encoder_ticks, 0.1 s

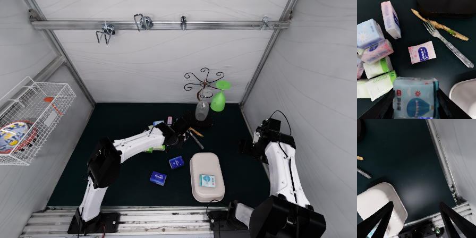R joints -24 72 63 -63 -1 0, 243 -410 167, 26 -11 -96, -41 -91 -1, 89. L joints -50 125 104 -47 -17 -32, 369 -47 89, 45 -7 -89, -23 -97 -4, 62. Camera -55 -60 793, 64 -1 -77, -2 -100 0
1772,2872,2763,1328,2039,2048,89,1480,3469,3227,1513,1850,1680,62

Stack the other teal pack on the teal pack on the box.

1772,2872,2763,1328,2039,2048,89,1441,3438,3304,1395,1846,1649,56
